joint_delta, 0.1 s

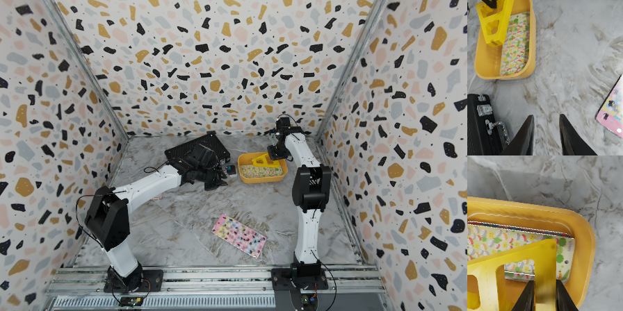R joints 3 127 116 -63 -4 -9, 498 -267 116, 29 7 -96, 22 -98 0, 20. L joints -36 103 81 -29 23 46, 338 -26 157, 23 -63 -74, -97 -8 -23, 29. Camera -123 -52 880, 64 -1 -77, -1 -100 1

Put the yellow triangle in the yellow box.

R505510441565501503480 L500500500500500500501
